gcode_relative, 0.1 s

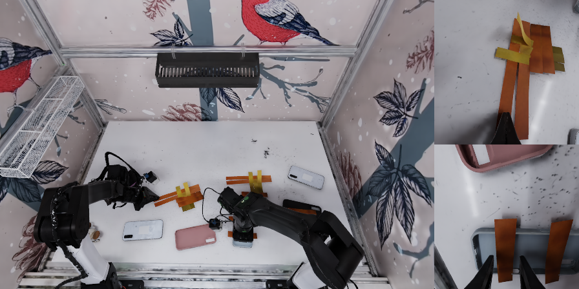R 182 -129 34, 2 2 -100, 100 -7 2, 32. L 330 210 16, 22 -69 -68, -86 -47 20, 0. Camera -103 -53 912, 62 1 -78, 0 -100 -1

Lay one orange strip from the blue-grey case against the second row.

T1 G91 G1 X-0.1 Y0.0 Z-2.9 A-0.5 B0.5 C0.0 S33.0
T2 G91 G1 X0.0 Y-0.4 Z0.0
